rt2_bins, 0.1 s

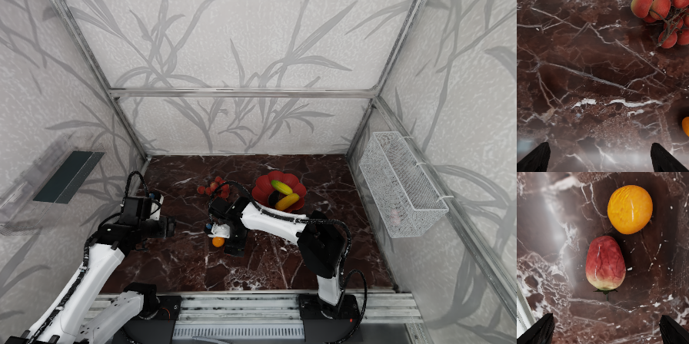R 197 16 100, 2 11 -99, 99 -15 0, 89. L 237 283 168, 56 0 -83, -1 -100 -1, 84. Camera -128 -59 888, 65 -1 -76, 0 -100 1

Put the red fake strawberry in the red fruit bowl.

0 128 128 128 128 128 129 11 128 128 128 128 128 128 25
